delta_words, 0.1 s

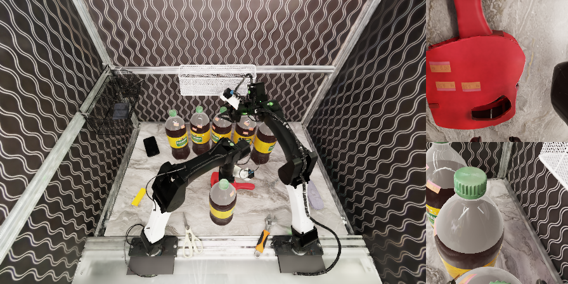R 44 559 630, -84 43 33, 30 -14 94, 57. L 61 751 375, 1 100 0, -9 0 -100, 21. Camera 884, 0 78 62, 100 0 0

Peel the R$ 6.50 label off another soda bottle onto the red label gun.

R right 15 up 20 near 7 tipaway 1 close 1 L right 2 down 25 tipaway 0 close 5
